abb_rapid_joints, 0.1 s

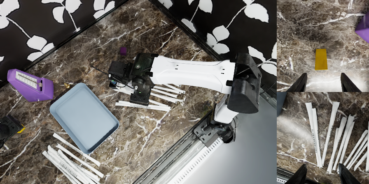R joints 33 102 82 -70 1 -5, 277 -127 106, -1 -1 -100, 61 -79 0, 61. L joints 5 125 104 -48 -1 0, 508 340 81, 36 2 -93, 7 -100 0, 58. Camera 138 13 781, 22 -20 -96, -65 -76 0
T_ROB_R: MoveAbsJ [33.2,102.4,82.0,-69.6,1.0,-5.0], vmax, fine, tool0;
T_ROB_R: g_MoveTo 60.7;
T_ROB_L: MoveAbsJ [5.0,124.7,104.4,-48.2,-1.3,-0.1], vmax, fine, tool0;
T_ROB_L: g_MoveTo 58.4;

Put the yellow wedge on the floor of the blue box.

T_ROB_R: MoveAbsJ [33.7,102.4,73.8,-61.8,1.0,-4.6], vmax, fine, tool0;
T_ROB_R: g_MoveTo 63.7;
T_ROB_L: MoveAbsJ [5.3,128.7,105.4,-45.2,-2.1,-2.3], vmax, fine, tool0;
T_ROB_L: g_MoveTo 58.0;
